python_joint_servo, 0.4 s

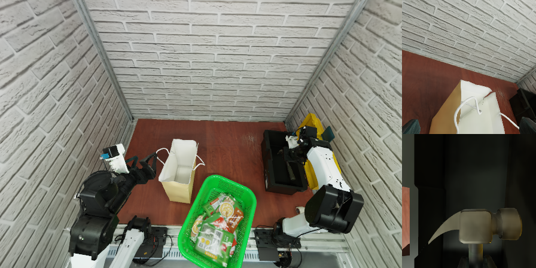R joints -16 88 76 -57 -4 -11, 342 -388 163, 36 -2 -93, -8 -100 -1, 10. L joints -6 29 65 -47 9 -27, 188 255 391, 94 -25 -21, -13 -87 47, 88. Camera -99 60 890, 63 0 -78, 2 -100 2
right.servo_j([-0.273, 1.535, 1.322, -0.994, -0.075, -0.188])
right.gripper.move(0.010)
left.servo_j([-0.099, 0.508, 1.129, -0.825, 0.157, -0.475])
left.gripper.move(0.088)

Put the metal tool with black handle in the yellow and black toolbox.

right.servo_j([-0.284, 1.489, 1.346, -0.958, -0.065, -0.165])
right.gripper.move(0.000)
